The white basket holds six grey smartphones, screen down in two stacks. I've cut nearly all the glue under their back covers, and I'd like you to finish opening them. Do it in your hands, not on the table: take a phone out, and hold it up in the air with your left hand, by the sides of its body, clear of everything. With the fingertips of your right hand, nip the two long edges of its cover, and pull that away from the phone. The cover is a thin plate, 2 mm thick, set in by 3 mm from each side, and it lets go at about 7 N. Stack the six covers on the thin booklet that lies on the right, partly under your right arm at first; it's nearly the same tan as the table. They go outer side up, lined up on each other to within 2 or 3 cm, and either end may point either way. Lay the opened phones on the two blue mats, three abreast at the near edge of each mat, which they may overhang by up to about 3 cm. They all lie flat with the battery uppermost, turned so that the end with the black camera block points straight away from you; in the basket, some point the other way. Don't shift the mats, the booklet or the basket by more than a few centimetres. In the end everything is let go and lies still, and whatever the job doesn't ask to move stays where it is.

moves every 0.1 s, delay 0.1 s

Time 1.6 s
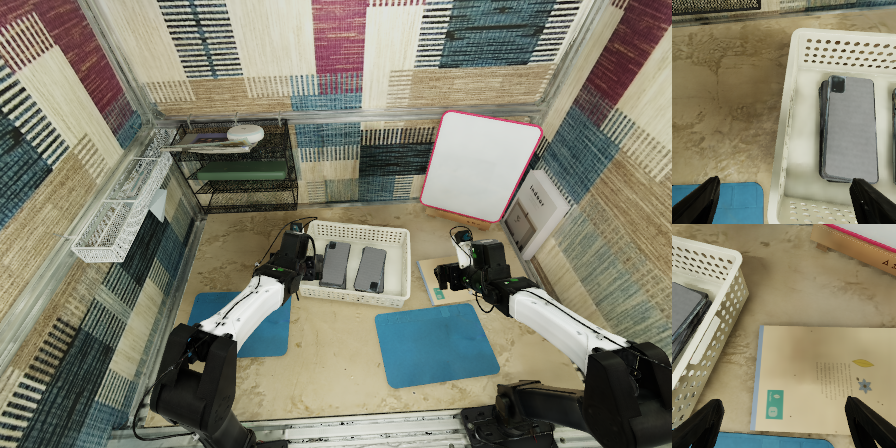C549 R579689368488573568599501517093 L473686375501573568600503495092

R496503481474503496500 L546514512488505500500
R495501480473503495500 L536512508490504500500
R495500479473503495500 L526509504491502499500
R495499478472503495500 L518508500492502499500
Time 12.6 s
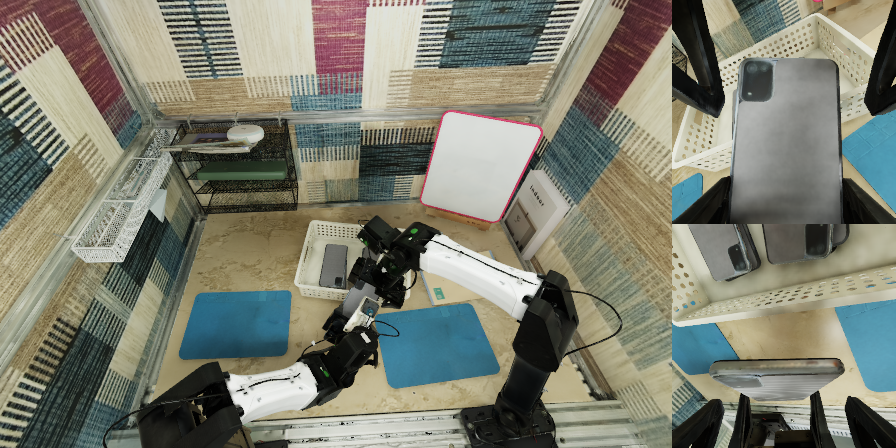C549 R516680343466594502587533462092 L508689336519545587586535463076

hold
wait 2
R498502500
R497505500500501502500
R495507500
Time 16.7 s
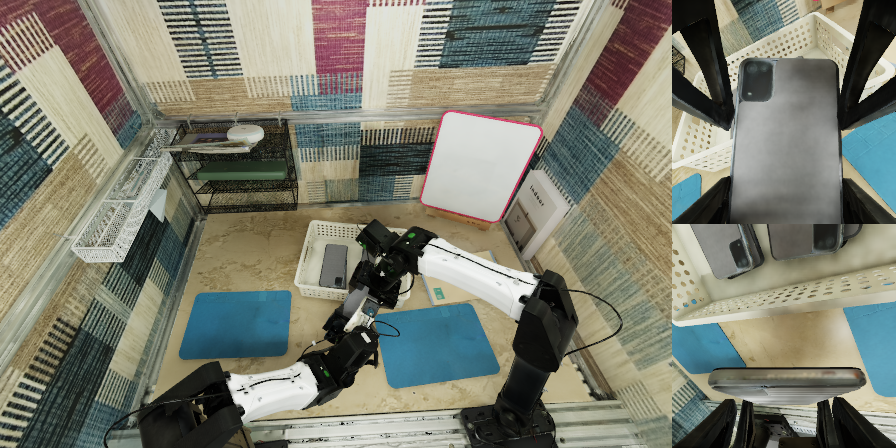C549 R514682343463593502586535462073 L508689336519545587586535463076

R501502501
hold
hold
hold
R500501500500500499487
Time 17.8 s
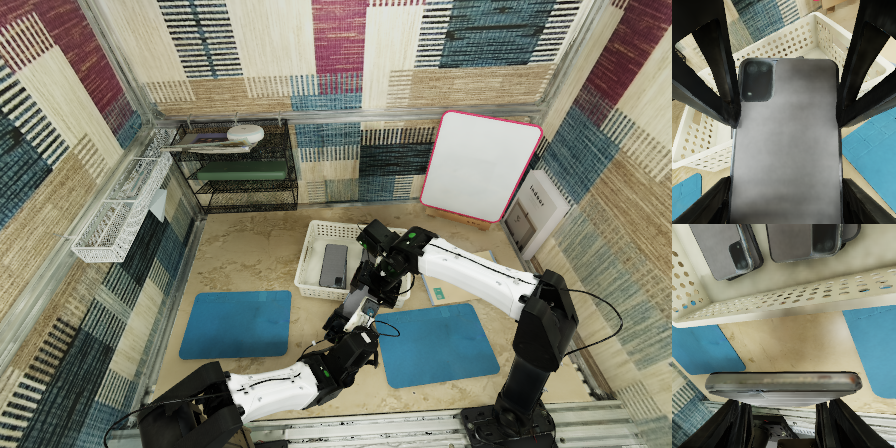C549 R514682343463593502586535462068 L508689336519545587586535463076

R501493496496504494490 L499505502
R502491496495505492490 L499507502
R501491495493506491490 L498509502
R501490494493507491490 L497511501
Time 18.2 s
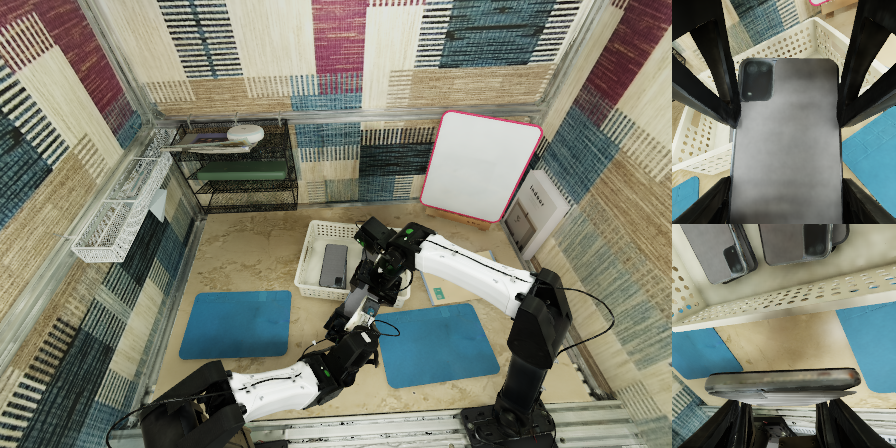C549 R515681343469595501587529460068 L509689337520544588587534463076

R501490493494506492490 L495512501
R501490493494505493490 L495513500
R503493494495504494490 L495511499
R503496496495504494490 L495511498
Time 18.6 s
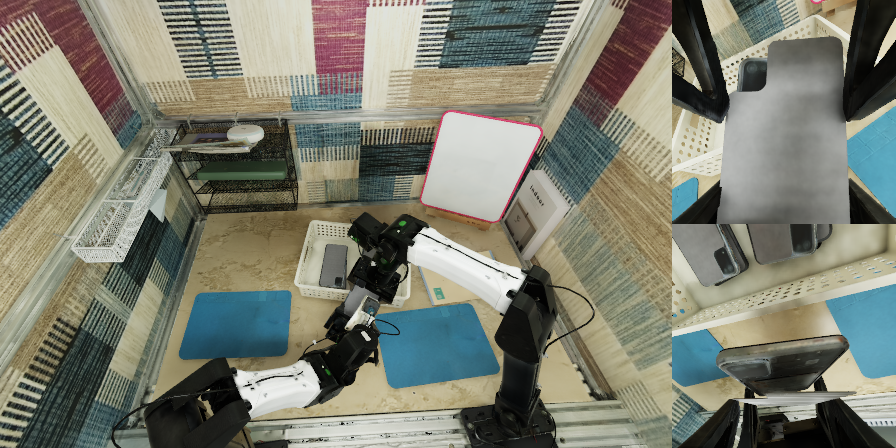C549 R515678343475597498587522455068 L509690338520544588586535463076

R506494499497503497506 L493513495
R508491503 L491514493
R514485511500500501500 L486519488
R520478519502499504500 L483520484
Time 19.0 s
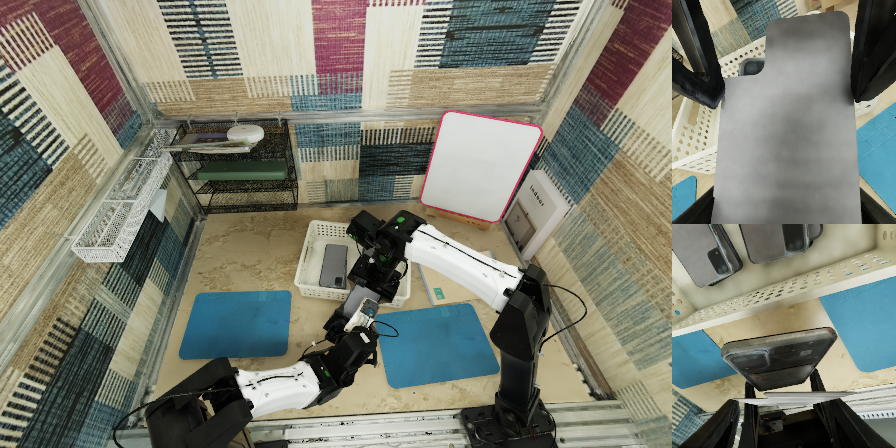C549 R516677343477597496586519453068 L508692337520545587586535463076

R533472529505498503500 L482513476
R543465534507498502500 L483503471
R552468533506503501500 L468493476499495494490
R559476529503508500500 L448492485497490493490
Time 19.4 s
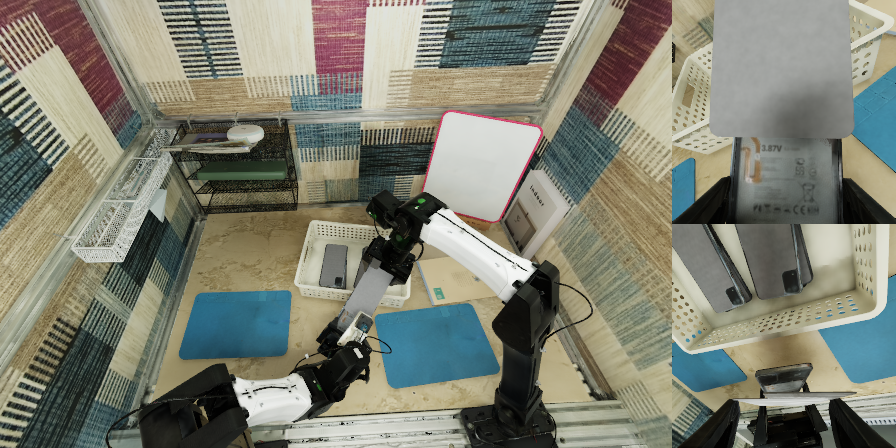C549 R526671354474597502585524452068 L504697329522547586584536459076

R565492521497515499500 L428501494492485494490
R566502516493520499500 L421511496489485496490
R565510512490523499500 L423517494486488497490
R563513511489524500500 L427521491484490497490
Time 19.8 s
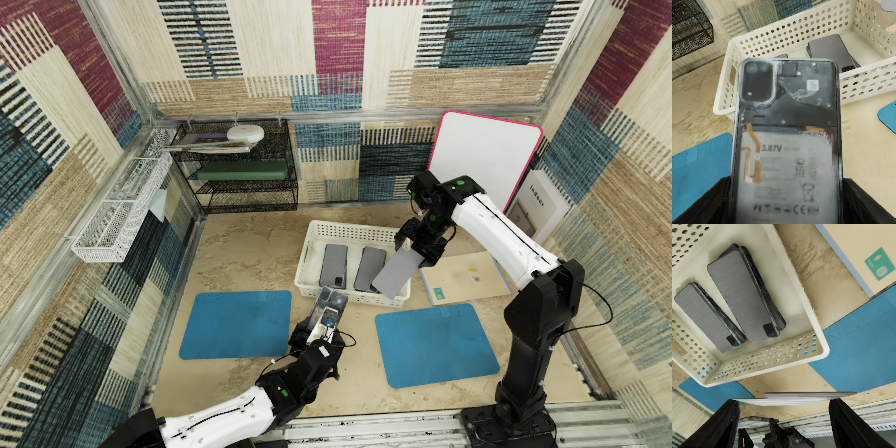C549 R547670365476597505574522437068 L484691330513547587592526472076

R562514512488526500500 L436522489484493497490
R561516513488527500500 L444523488484496498490
R561520514486528500500 L452524486484499498490
R560525514484528500500 L457523486484500497490
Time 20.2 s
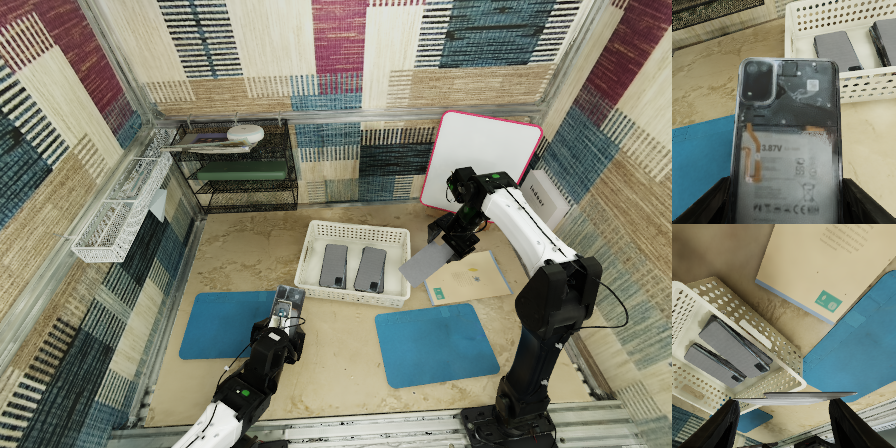C549 R569674371477597504554516417068 L460691331501554584597518486076

R558527515485528501500 L462521487486501496490
R557527515486527501500 L466516490488501495490
R543533510489521503500 L467510494490502494490
R530540506491515504500 L466504498492501494490
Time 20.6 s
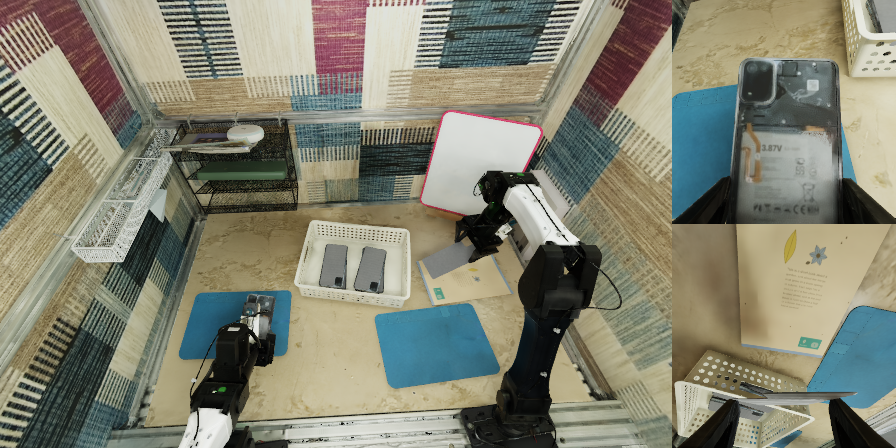C549 R590684378477597499528505404068 L441697328494565575599515495076

R514547501493508506500 L460500500493501493490
R507553500495504507500 L457499501493500493490
R503551501496502508500 L452499501493499492490
R504546503498501508500 L451500502493499492490
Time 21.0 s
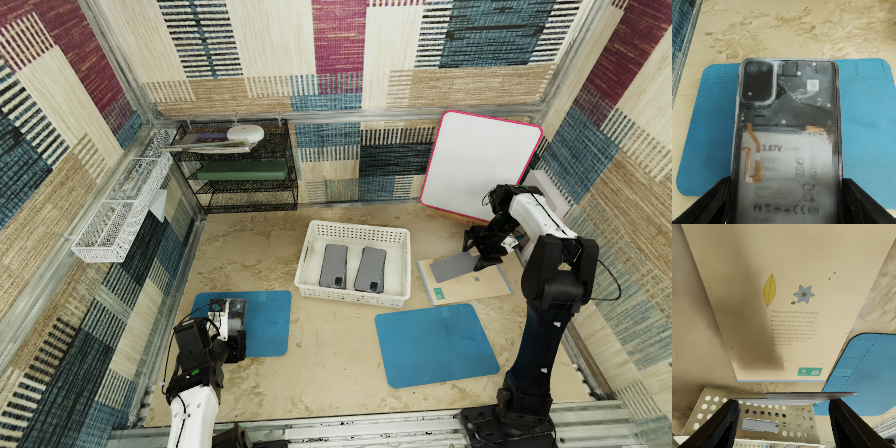C549 R596698378472596494518499402068 L423698328490573567599509505076

R503537504499500507500 L453506504494499491490
R501531502499500507500 L455511507494500492490
R499528500498500508500 L474522512497502493490
R499528499497500509500 L490529516499503495490
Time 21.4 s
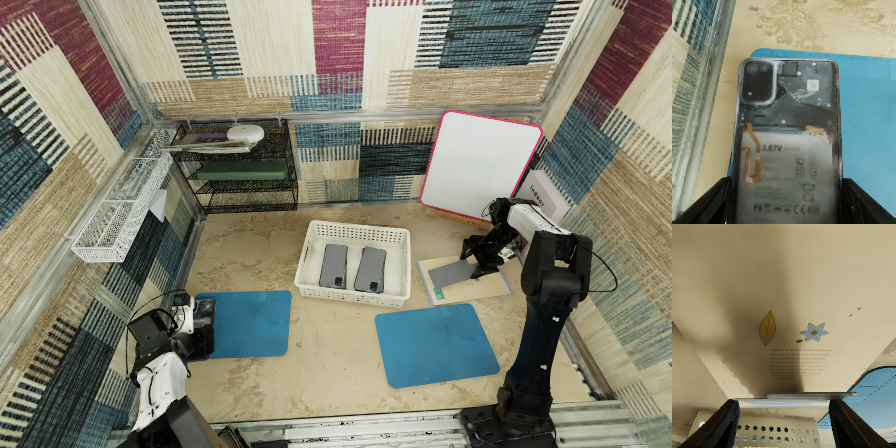C549 R598709379467594494518500402068 L403700329489580559599504513076

R498521497497500507500 L503531518502504496490
R498516497497500504500 L505528518503504497490
R498510496497499502500 L506524514504503498490
R498507496497499501500 L506521508504502498490
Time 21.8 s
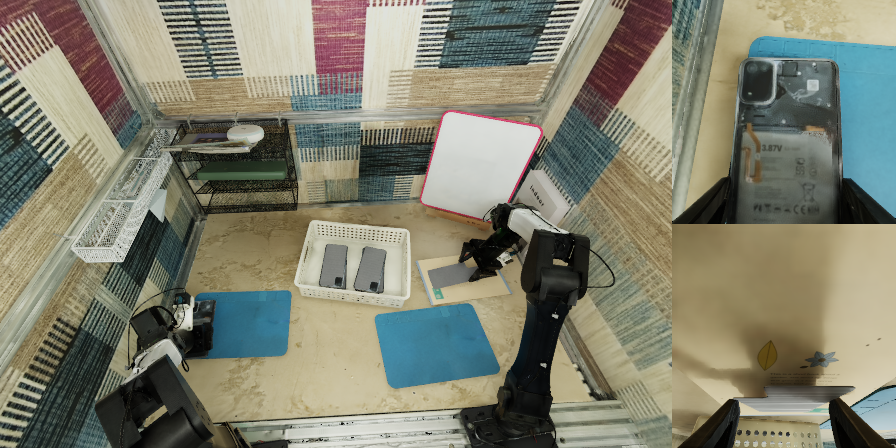C549 R598713380461592495517502402068 L400710334492582557599502511076

R498507495497500501500 L507513503503501497490
R498507495496500501500 L508508501502500497490
R498507495497500501500 L509504500502500497490
R499506495497500501500 L510505499501501496490
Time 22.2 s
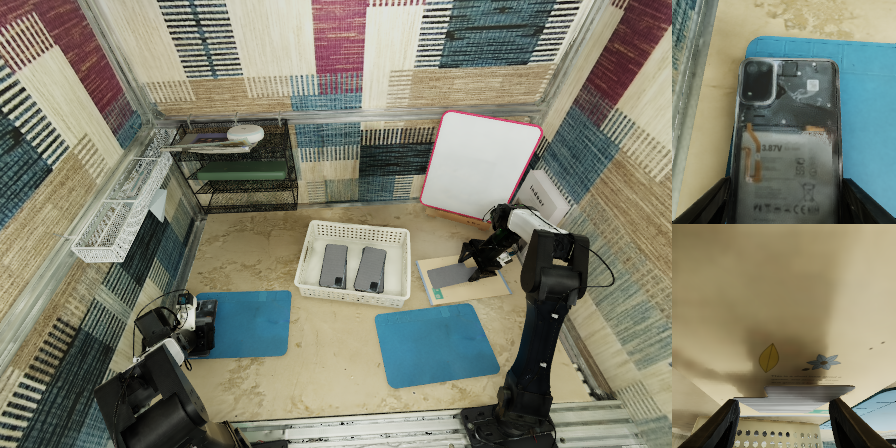C549 R598714380461592494518501402068 L399713336491580559599504510076

R500503496 L510506496500501496490
R500501497 L510506495500500495490
R500501497 L510506496500500495490
R500500497 L507503498501501496490
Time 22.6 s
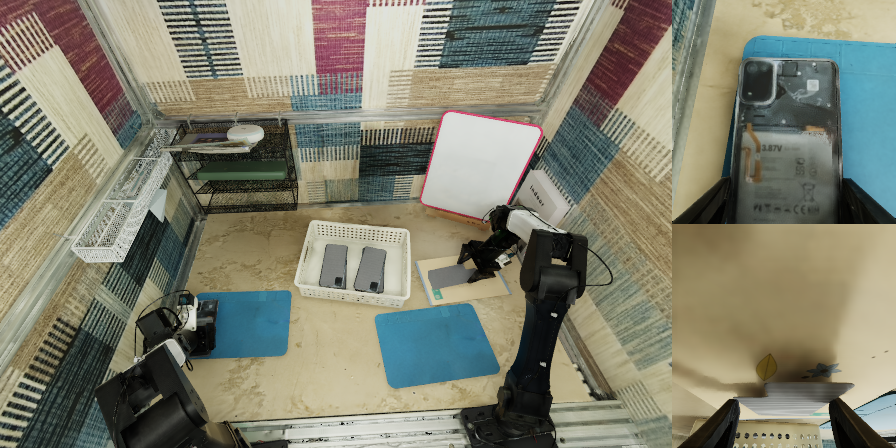C549 R598715379460591493518501402068 L400714336492580559599503511076

R500500497 L504500501
R500500497 L502499501
R500500497
R500499498
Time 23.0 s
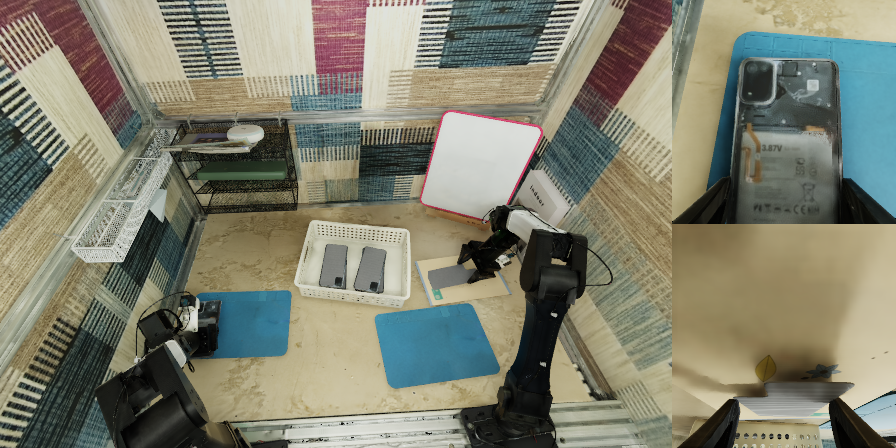C549 R598715379460591493518500402068 L402714336494580560600500510076

hold
hold
hold
hold
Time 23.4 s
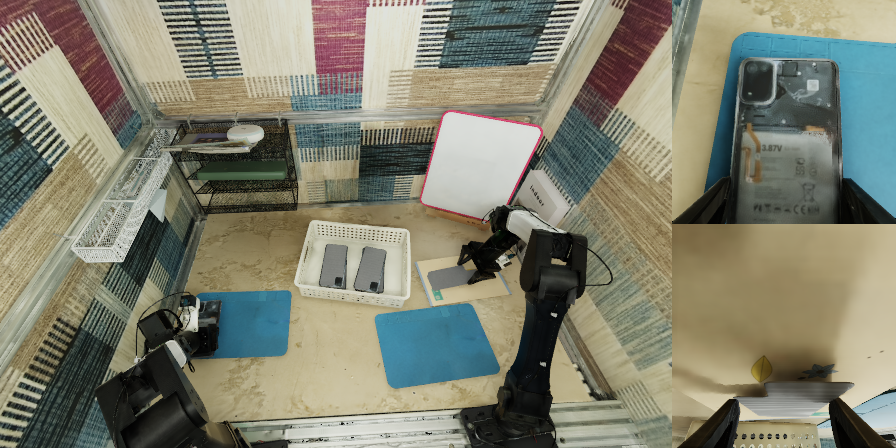C549 R598715378460591492518499402068 L402714336495580560600499509076

hold
R500499501500500500518 L500505500
R500499501500500500518 L500510500
R499482501502500493512 L500510500
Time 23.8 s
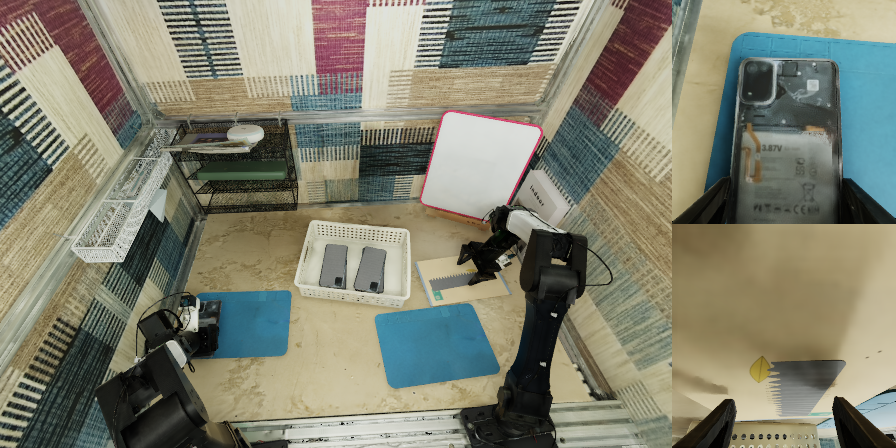C549 R598715378460591491518499402080 L402715336495580560600499509076

R497465502503500487500 L499508500
R492449500506498482500 L498503501500499501514
R487434500509496480500 L499502501500499501510
R476432492512486481500 L500485500499500501507
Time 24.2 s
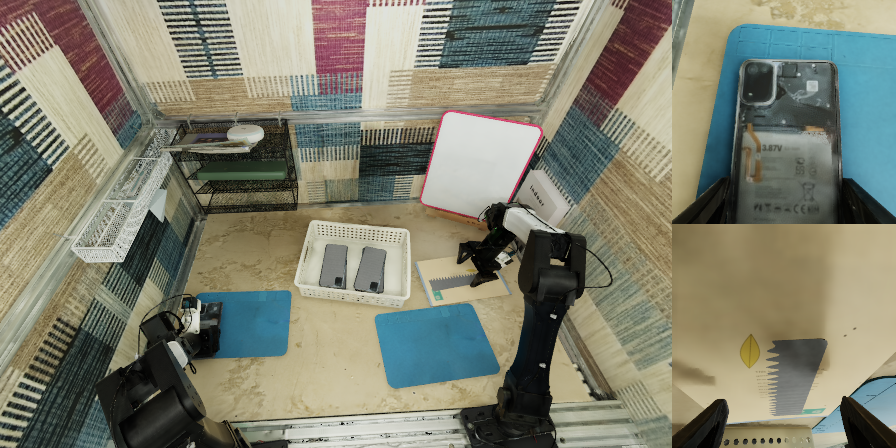C549 R596710376470595489521495402085 L402716336494579560600500509082

R468439482511478483500 L501470497
R462449472509472485500 L515461499497501499506
R459457465508469487500 L527458502498502499506
R461460464508467487500 L550475500495503498500
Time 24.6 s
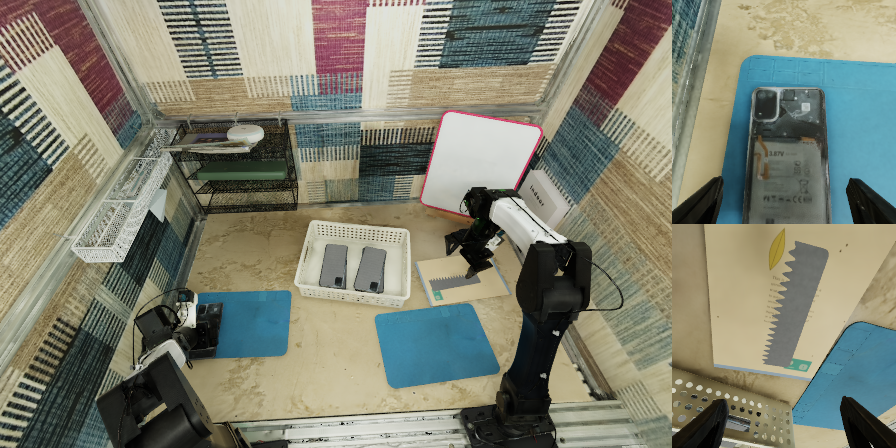C549 R584693372486599494543500410085 L403706338494577564600502507089

R462459466509466488500 L562490496492503497500
R477468478507477491500 L565499495491502498500
R492479489505488494500 L561503493490500498500
R504489498504496496500 L557503493491498500500
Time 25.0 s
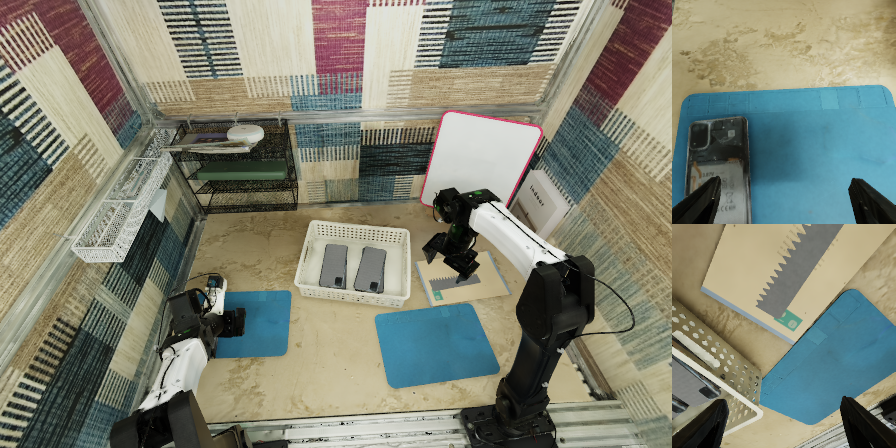C549 R570684361497600496570499428086 L425698342503576565600501494091

R507491502504499498500 L554501495492497501500
R504491503505500499500 L552499496493496502500
R503491503505500500500 L550497499494495502500
R502491503505500500500 L548492503495495503500
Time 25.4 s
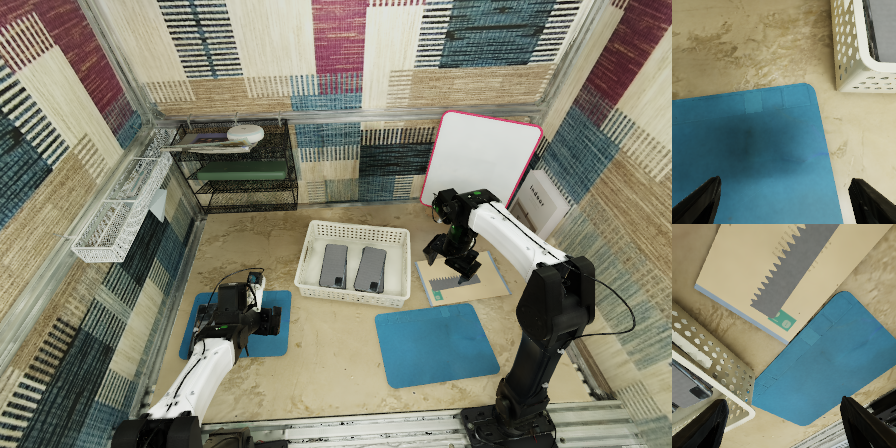C549 R571684361500600495571497430086 L449698342511579560599498484091

R501492503504500500500 L548489508497496504500
R500495503503500500500 L548491509497496504500
R499498503 L548493508497496505500
R499500503 L547494508497496505500
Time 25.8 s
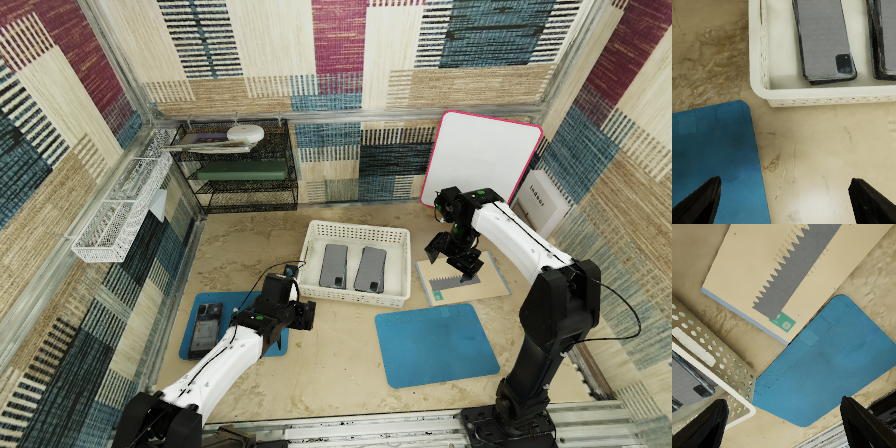C549 R572682361501600498571498430086 L472695345516580558597496477091

R499500502 L548492509497497505500
R499500502 L548492509498497505500
L549492510498498506500
L549494511498498506500
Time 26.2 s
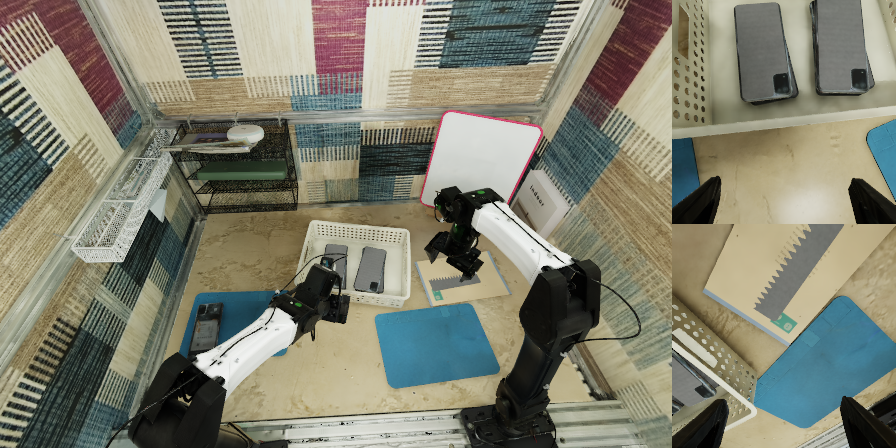C549 R572682361501600499571499430086 L493692348520580556596495472091

L549494513498499507500
L540498526498498507500
L532501537499497507500
L519507550499496507500
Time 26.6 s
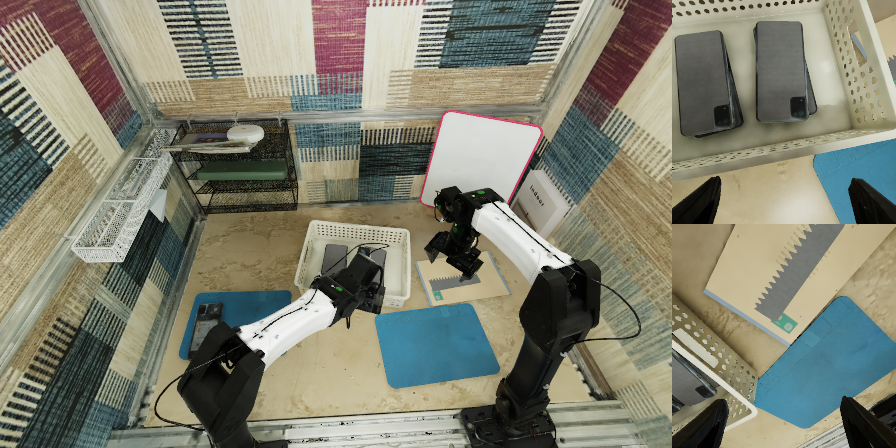C549 R572682361501600499571499430086 L515689354524581554594495466091

L509510557499495507500
L502517560498496508500
L500522558498497508500
L499533544497499508500
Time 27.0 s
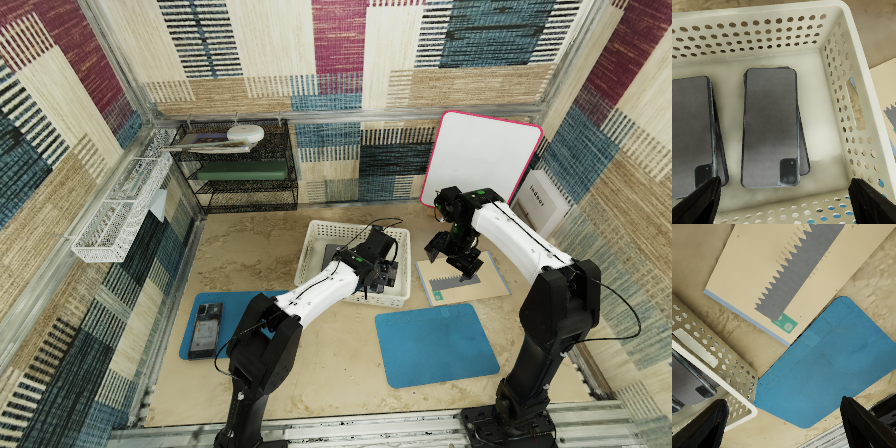C549 R572682361501600499571499430086 L524690373522580556595495469091

L498543530497500507500
L494542514496500507500
L493534508498500506500
L494517507500499504500
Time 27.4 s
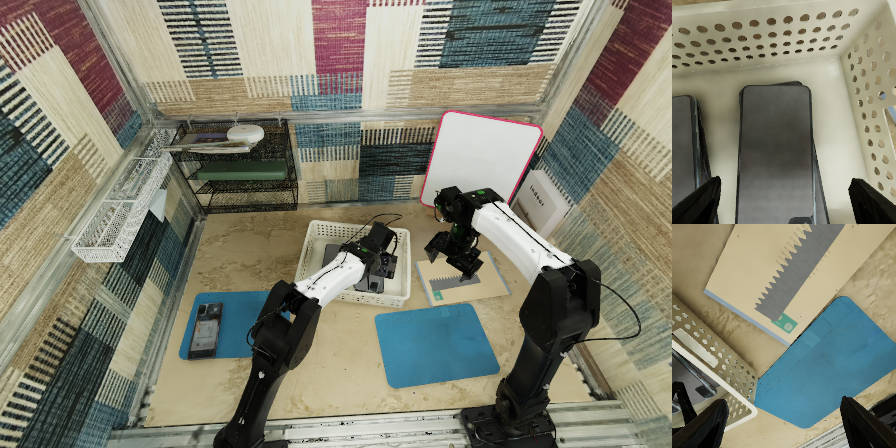C549 R572682361501600499571499430086 L525702382519582553595497469091

L494506507502499504500
L492505505501498504500
L491507504500498505500
L490507503500498505500
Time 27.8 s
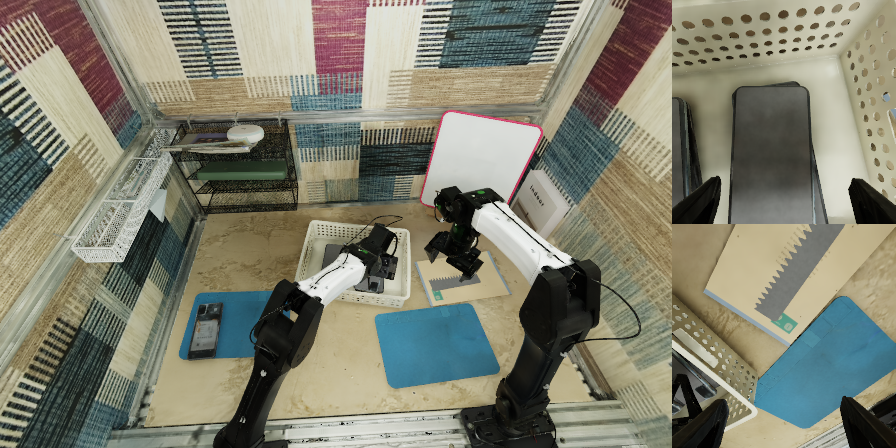C549 R572682361501600499571499430086 L526703383521582554595496469091

L490507503500498505500
L490507503500498505500
L491506502500498504500
L493503501500499503500
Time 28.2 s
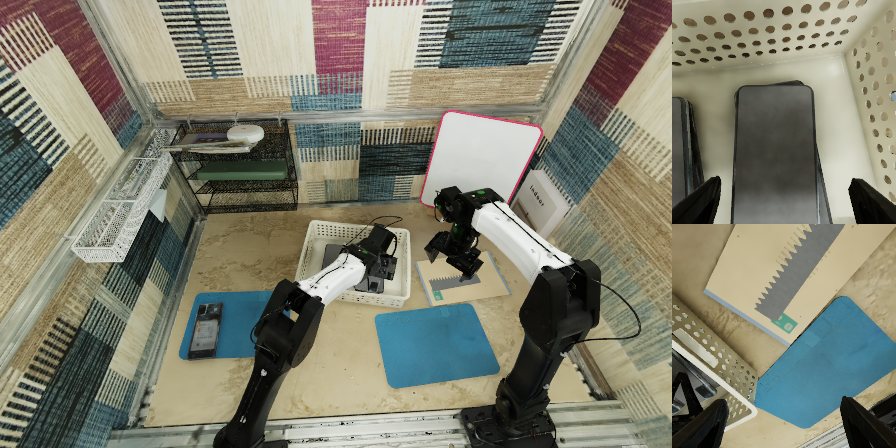C549 R572682361501600499571499430086 L525705384519582554595498469091

L496500500
hold
hold
hold
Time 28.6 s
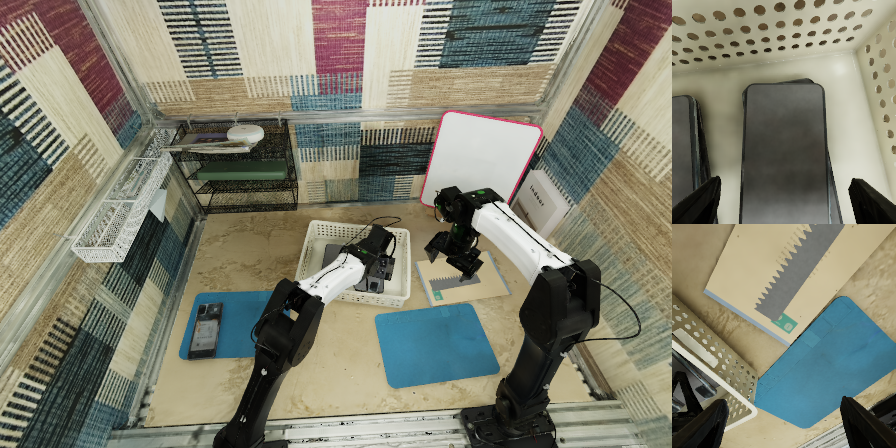C549 R572682361501600499571499430086 L524705384517582554595500470091

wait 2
L500503496
L498507493500499500500
L498507493
L499507494
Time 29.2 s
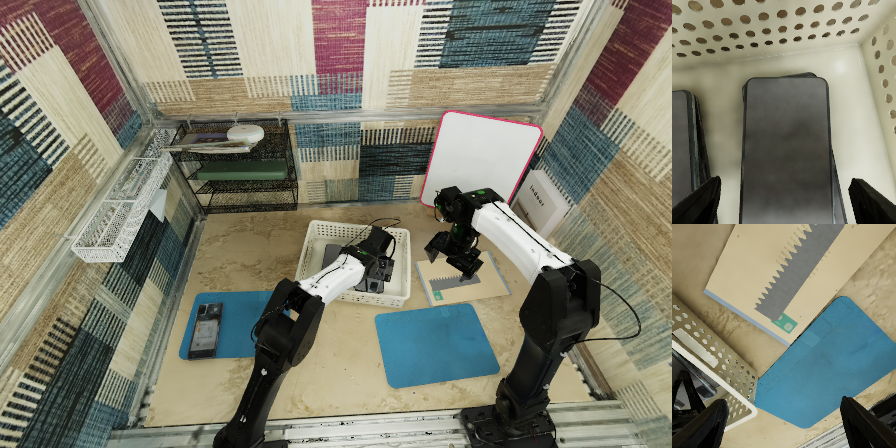C549 R572682361501600499571499430086 L523708383515583553595501470091

L502501499502499498500
L503502499502499497500
L503502499502499497500
L503504499
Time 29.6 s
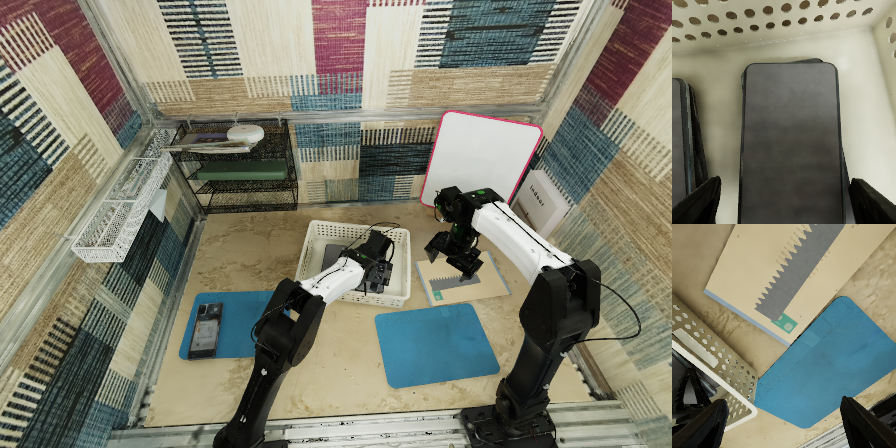C549 R572682361501600499571499430086 L522710382515584553595502470091

L503505499
L504504499
L503503499
L503502499
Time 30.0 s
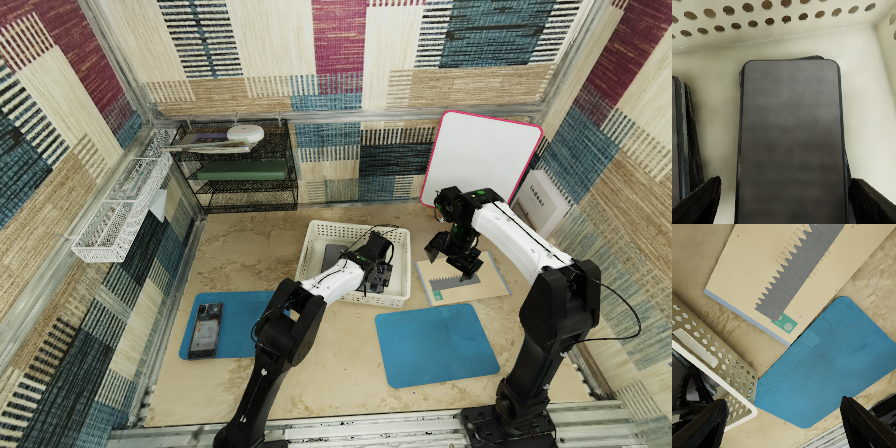C549 R572682361501600499571499430086 L522712382515583553595502470091

L503502498
L503502498
L502502498
L502502498
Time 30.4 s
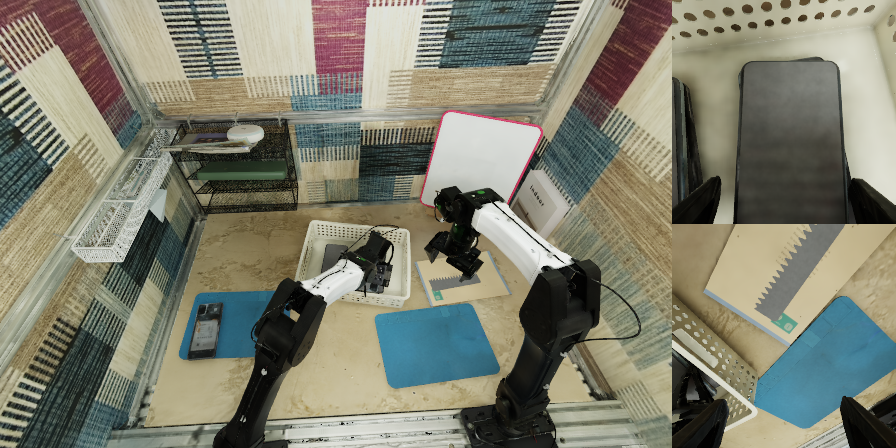C549 R572682361501600499571499430086 L522712382515583554596501470091

hold
hold
hold
hold
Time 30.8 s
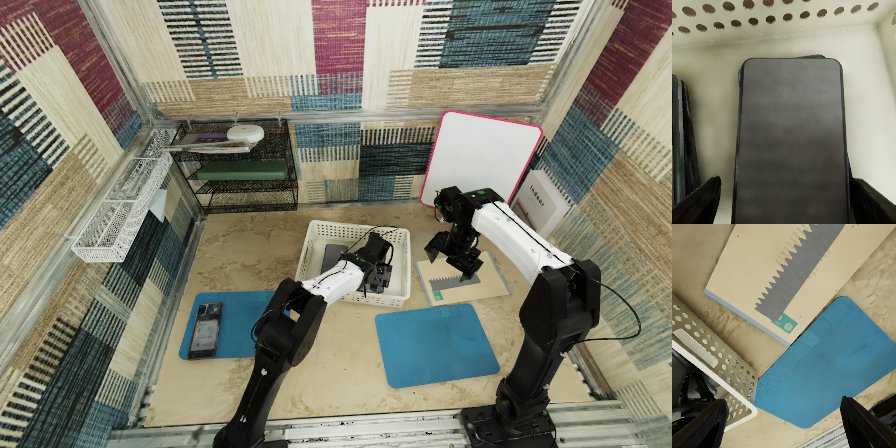C549 R572682361501600499571499430086 L522712382516583554596501471091

hold
L500499499500501500468
L500499499500501500468
L500499500500500500483
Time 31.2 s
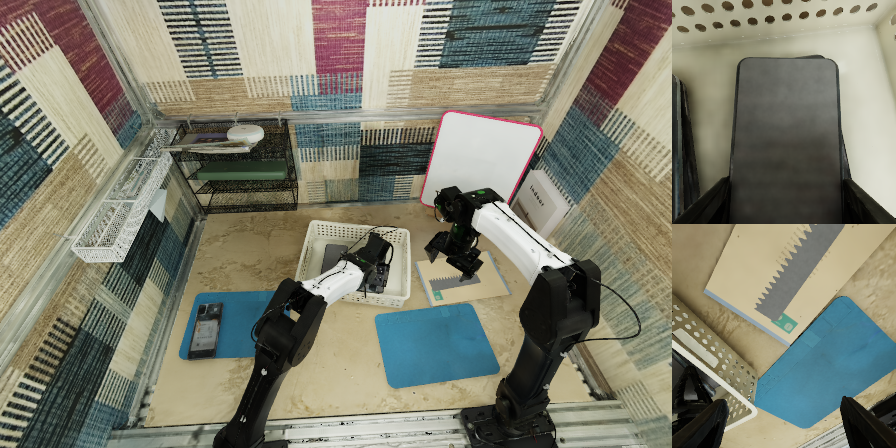C549 R572682361500600499571499430086 L522713382516583554596500472076

L500498500500500500484
L500498500500500500484
L500489500
L500479500
L500462500
L500445501
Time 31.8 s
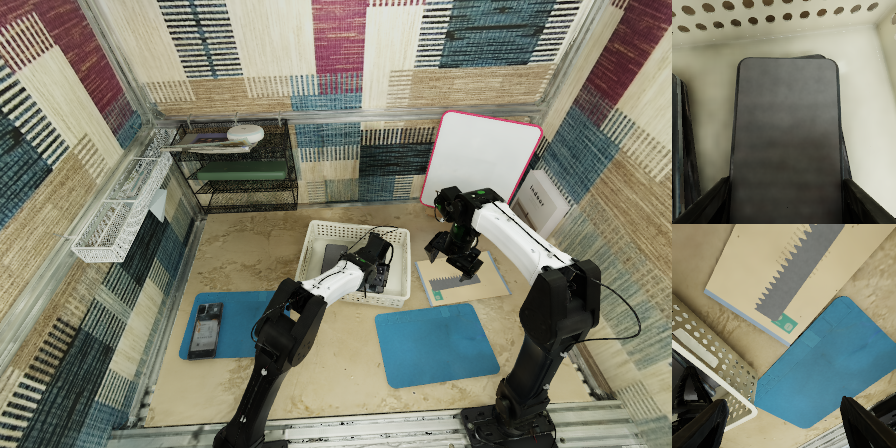C549 R572682361500600499571499430086 L522712382515583553596501472076

L500424500502501500490
L500407501505501498490
L496416486509502498490
L492433471512503499490
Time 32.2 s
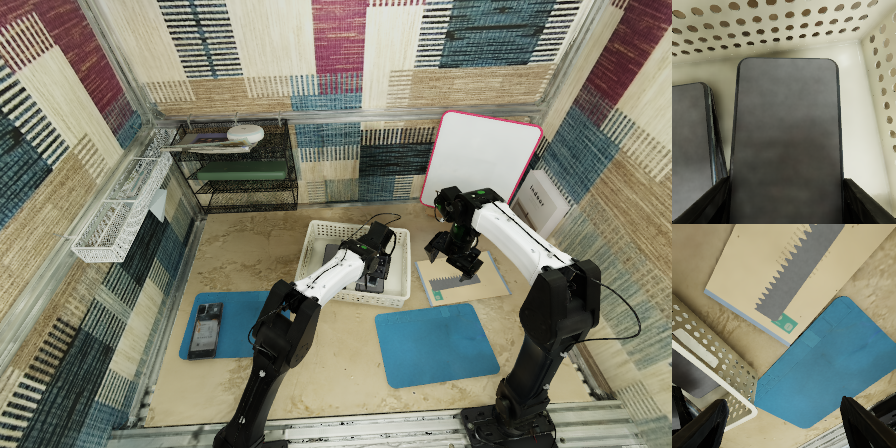C549 R572682361500600499571499430086 L521699381514585551596502471076

L488459457514504502490
L489476456516505503490
R479491493501495505500 L491482462520505503490
R459483485503490510500 L492478467524505501490
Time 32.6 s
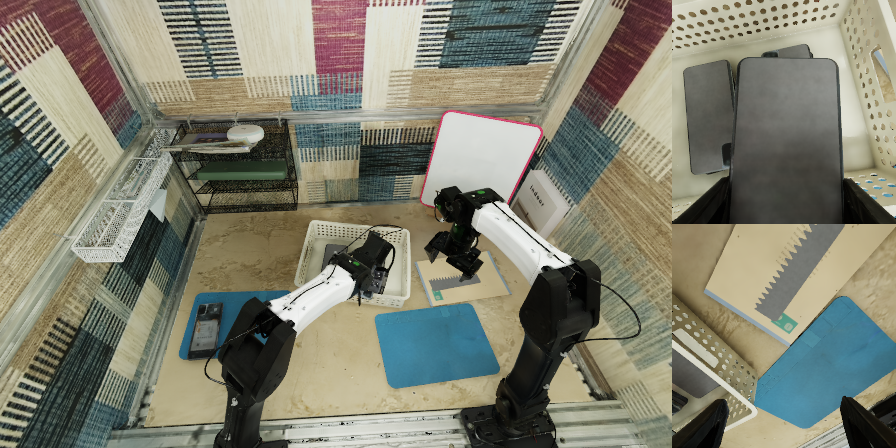C549 R572682361500600499571499430086 L516692363513583555594507466076

R443475479504486514500 L493473472528505500490
R436470475505484516500 L495470475531505499490
R437469475505485517500 L497471478533505499490
R439471475504485517500 L497474480533505499490
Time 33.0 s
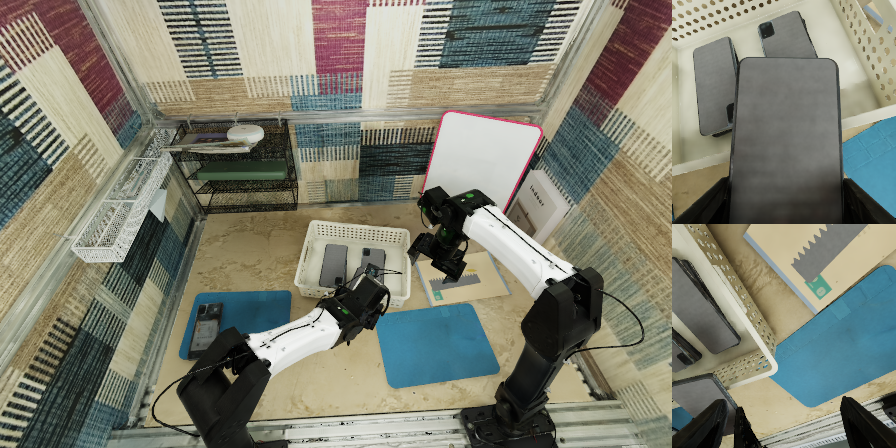C549 R555675356488599503581511443086 L510695346514574566589519460076

R438473476503486517506 L498474486530503498490
R437474476503486517506 L499472491527502497490
R439487480503489515500 L502469498524500496490
R442499483502492513500 L502469499521500495490
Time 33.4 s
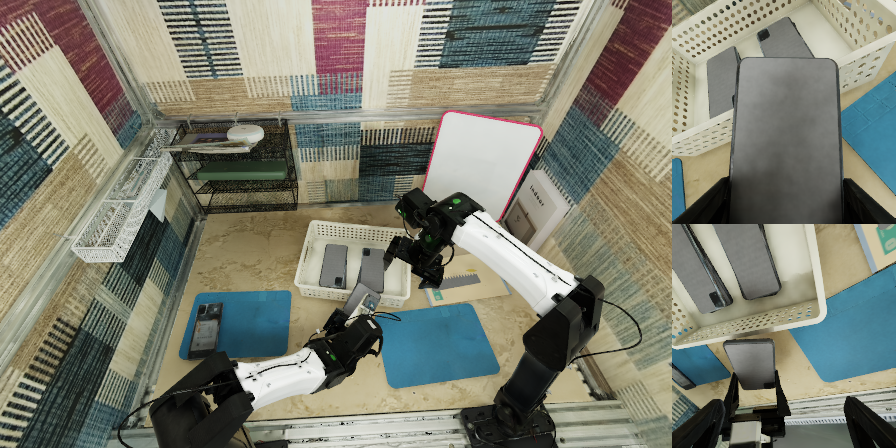C549 R536668348474596503587525458091 L507697336517561577584532457076

R449516489501496509500 L503470504517498494490
R455530493500500505500 L504472508513498494490
R467536498499502502500 L505473511511497494490
R474536503 L505475510509497494490
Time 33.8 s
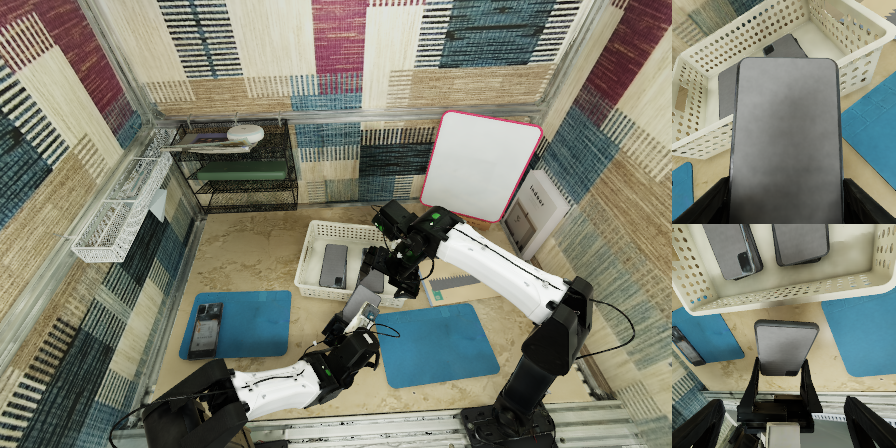C549 R521670342465594502588533465091 L507695334518554582584536458076

R482534506 L504478508508497495490
R485532506 L503479507507498495490
R489525504 L503481506506498496490
R491519504 L503485505504499496490
